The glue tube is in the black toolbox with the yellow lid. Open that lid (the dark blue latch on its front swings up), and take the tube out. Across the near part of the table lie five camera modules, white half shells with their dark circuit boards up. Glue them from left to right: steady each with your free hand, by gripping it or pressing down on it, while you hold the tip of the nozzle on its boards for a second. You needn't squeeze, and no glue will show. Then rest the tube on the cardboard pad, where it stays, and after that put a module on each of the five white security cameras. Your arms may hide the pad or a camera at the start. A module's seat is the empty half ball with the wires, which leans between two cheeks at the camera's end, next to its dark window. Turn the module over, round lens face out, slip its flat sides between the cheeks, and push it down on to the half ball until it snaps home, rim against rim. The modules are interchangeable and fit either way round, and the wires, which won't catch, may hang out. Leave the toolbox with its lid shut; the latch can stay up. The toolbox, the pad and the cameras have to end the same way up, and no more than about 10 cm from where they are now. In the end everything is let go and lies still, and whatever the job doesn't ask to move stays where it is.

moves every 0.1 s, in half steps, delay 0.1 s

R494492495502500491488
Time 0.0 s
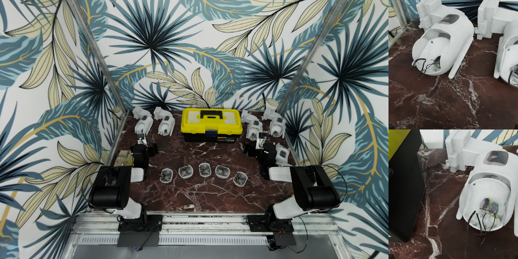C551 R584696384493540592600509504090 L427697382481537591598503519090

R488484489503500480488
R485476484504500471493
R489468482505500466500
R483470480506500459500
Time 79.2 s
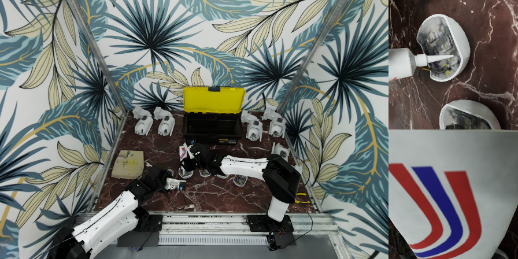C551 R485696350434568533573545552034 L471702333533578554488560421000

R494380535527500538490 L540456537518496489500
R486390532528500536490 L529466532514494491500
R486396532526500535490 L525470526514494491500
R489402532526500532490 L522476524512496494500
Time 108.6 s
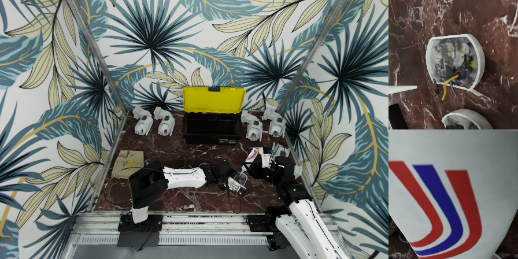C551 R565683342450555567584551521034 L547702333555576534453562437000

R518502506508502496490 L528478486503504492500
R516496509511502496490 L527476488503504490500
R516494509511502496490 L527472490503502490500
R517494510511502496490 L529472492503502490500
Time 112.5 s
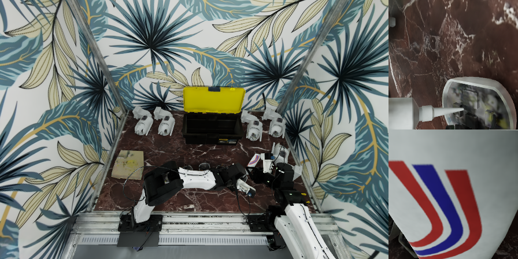C551 R570693341453554570585549520034 L560706333562570535457568440000

R502516501 L482562497495502514500
R502512501 L481560498496502512500
R502508501 L482558497496502512500
R502508501 L481556498496502512500
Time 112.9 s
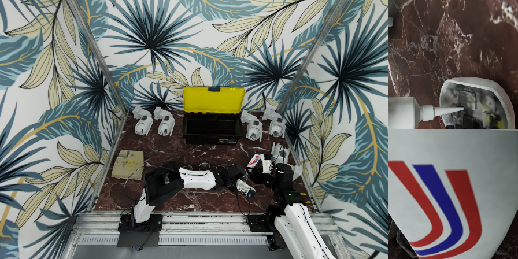C551 R570694342453553570585549520034 L560706333562570535457568440000

R502510501 L482554497496502512500
R500508500 L482554497496502512500
R500506500 L484550498496502512500
R501506498 L488532499497502508500
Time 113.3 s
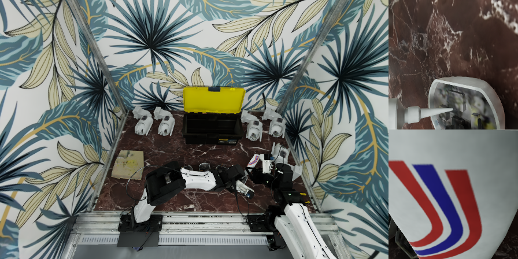C551 R570695342453554570585548520034 L559711332560572534455566440000

R501506498 L494510501
R501506498 L496506499
R501504498 L496506499
R501504498 L496506499
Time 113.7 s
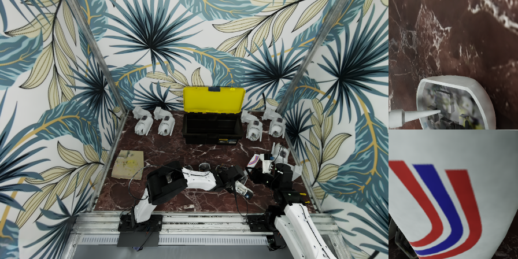C551 R570695342454554571585548519034 L558713333559573533454565440000

R500504497 L496506499
R500504497 L496506499
R500504497 L496506499
R500504497 L496506499
R500504497 L496506499
R500504497 L496506499
R500504497 L496506499
R500504497 L496506499
R500504497 L496506499
R500504497 L496506499
R500504497 L496506499
R500504497 L496506499
R500504497 L496506499
L496506499
R500504497 L496506499
L496506499
L496506499
L496506499
L496506499
L496506499
L496506499
L496506499
L496506499
L496506499
R500508493494500501490 L486478492
R500514490492500501490 L474452485500500500500
R501514488490500500490 L470444483
R503484492494502501490 L468428479498500496500
R505454496497502500490 L476410479497500490500
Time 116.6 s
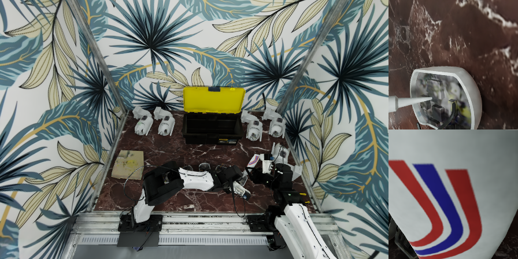C551 R570695342454553571585548519034 L554711331557575532452563439000

R490430500503496502490 L470406480490496483500
R476406509515490504490 L462404484484494478500
R457402518530480507490 L453416490476490472500
R447408521536472512490 L446426495472486471500
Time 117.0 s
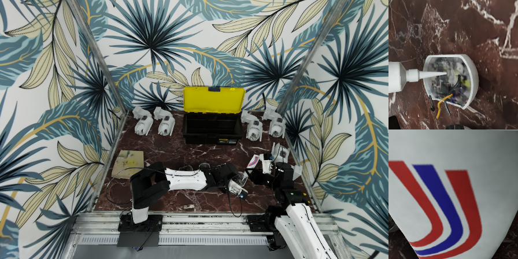C551 R567692339451558566585550519034 L548702329560574530455562436000

R436422519541468516490 L445432494467486470500
R424422518547462520490 L449428492467488470500
R414428515550458520490 L450426490467488468500
R414426515549458522490 L450428487467488468500
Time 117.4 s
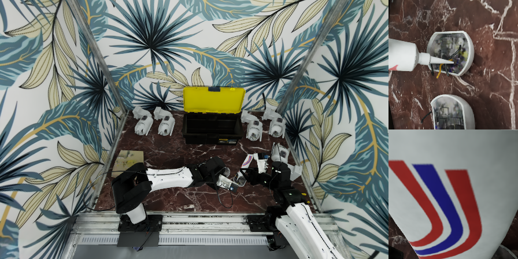C551 R558690338438550561578551537034 L537697330565572524466556424000

R412420517552458524490 L448432486466490469500
R414414515555458526490 L448434486466490469500
R413412513554456528490 L448434486466490469500
R412408511556456529490 L448434483464490471500
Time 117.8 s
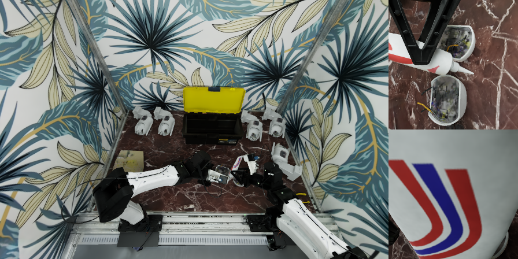C551 R546690336424541550564551557034 L527691330572567519479546414000

R411406509557456530490 L449434482464492471500
R412408504557456530490 L446436482464492471500
R413410503556456532490 L444440481464492471500
R413410503558456533490 L444442478466494472500
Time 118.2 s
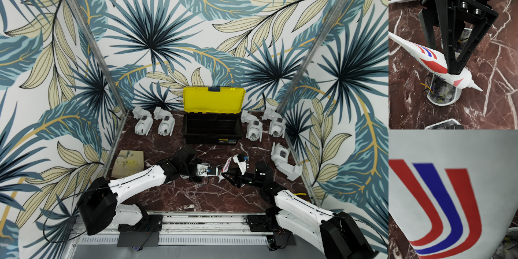C551 R533691334412532535547551572034 L517684331578561514492533406000

R414410501558454533490 L445442477466494472500
R414408501559454534490 L445442477465496474500
R412402504560454537490 L445444477463496472500
R409402505560454537490 L446446475463496472500
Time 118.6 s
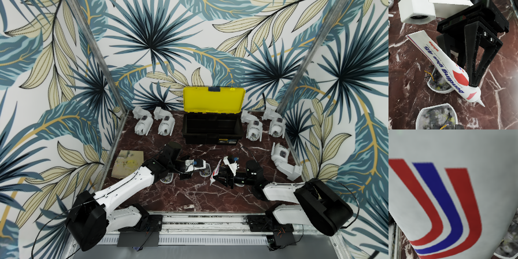C551 R522693332405524517527547584034 L507678331584554512502518402000

R416408502555456536490 L449450472466498475500
R427414501552460534490 L457452470471500476500
R440424500546466532490 L466456472476502479500
R462432501538476526490 L482464471482504484500
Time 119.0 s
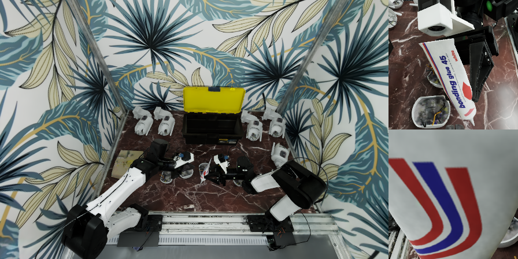C551 R510689331401514500506538592034 L498673332588546510510502401000

R468440503533480522490 L487468478485502486500
R471444506530484523490 L486468485490500487500
R467450508527484520490 L485468494493498490500
R468454509526486519490 L486468492494498491500
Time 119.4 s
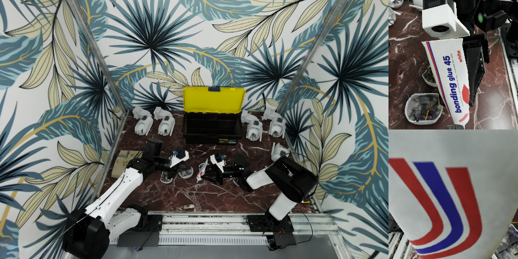C551 R506687330401510493496532595034 L494672331590543508512493401000

R471452508526486519490 L489468492494500491500
R471452508526488519490 L489466494497500490500
R471456508524488518490 L488464496498500489500
R477458508522490517490 L494462495502500491500
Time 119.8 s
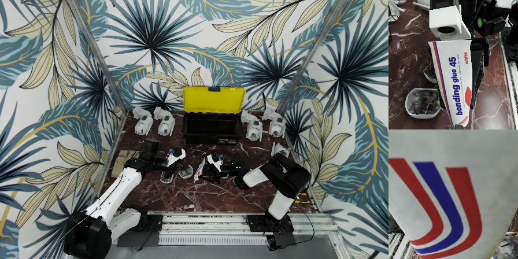C551 R503687330401508488491530595034 L491672332590542509515488402000

R483456510522492517490 L499464494503502492500
R488458509521494516490 L504464491505504494500
R490458510521494516490 L505464494506504492500
R490458510521496516490 L505464494508504493500
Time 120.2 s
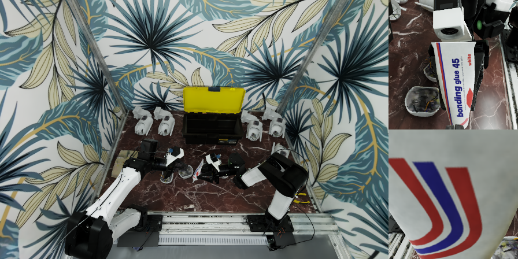C551 R501687330401508486489529595034 L490672332591541509516486402000

R489458512521496516490 L504464495508504493500
R493464510518498513490 L504468495506502495500
R496474505513498510490 L502478497505502496500
R499486502508500506490 L502492497
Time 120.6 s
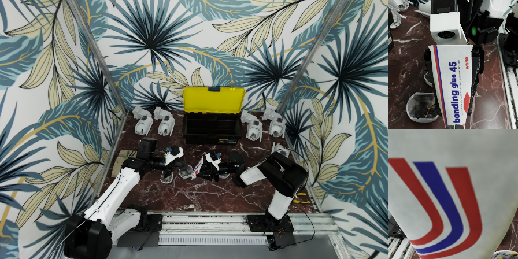C551 R500683331401504485486522597034 L491668331592539509515489402000

R500494503
R500498503
hold
hold
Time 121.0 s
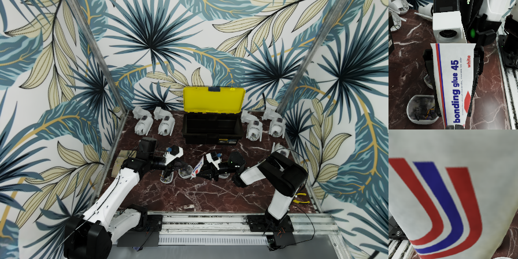C551 R500681331401502484485518597034 L491667331592538509514489402000

hold
L498498509500496500540
L500496517503494500540
L521504516503496500540
L545514514501500498533
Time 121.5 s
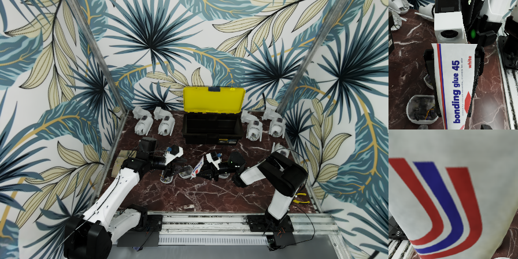C551 R500681331401502484485518597034 L491667332592538510515488402043

L558526513499502502525
L554538515496500502509
L536534519498494503500
L528528519500492503500
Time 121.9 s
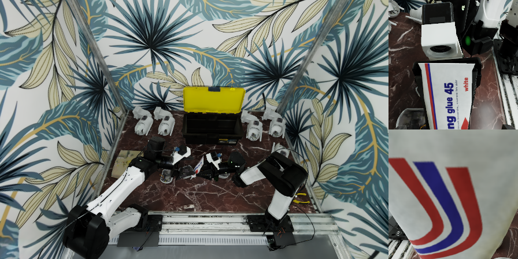C551 R500681331401502484485518597034 L500668331593537504510486401071

L525522516503492502500
L525524516503492502500
L515524514502492504500
L512526511500492503500
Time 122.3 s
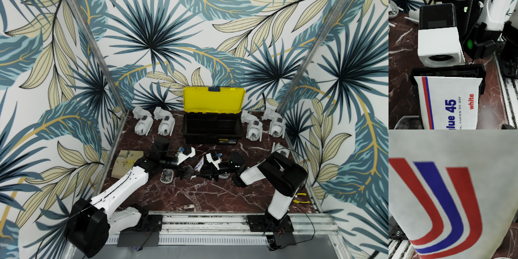C551 R500681331401502484485518597034 L504670332593536505510486401071

L511526508500494503500
L514530505
L514530505499498504500
L514528505501498506500
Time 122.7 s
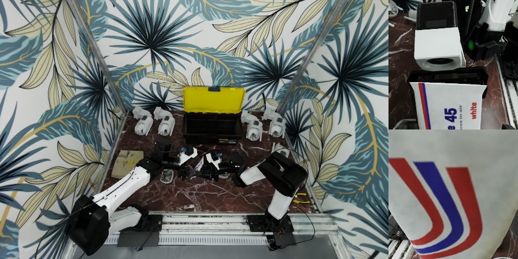C551 R500681331401502484485519597034 L506671332593536504510486402071

L511524506501496506500
L505520506502496504500
L501516508502494504500
L500516510502494504500
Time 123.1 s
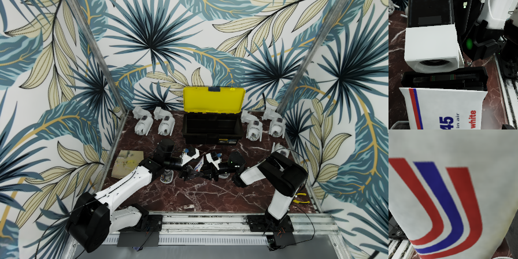C551 R500682331401502484485519597034 L508672331593537503509485402071

L498518509502494504500
L500516507502496504500
L501516506
L500512503
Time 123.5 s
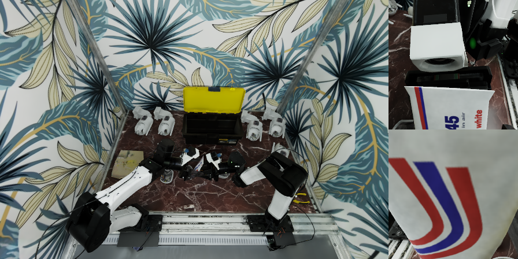C551 R500682331401502484485519597034 L507673332593538505511486402071

L500508500
hold
hold
hold
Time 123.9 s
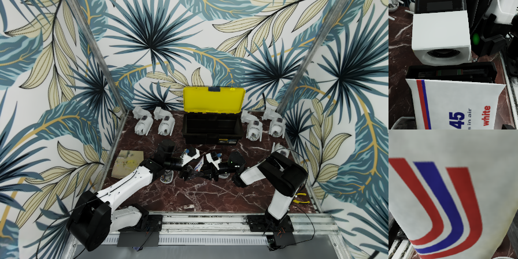C551 R500682331401502484485519597034 L507674333592539506512486402071

hold
L500498500500500500460
L500498500500500500460
L500498500500500500460
L500498497498500499461
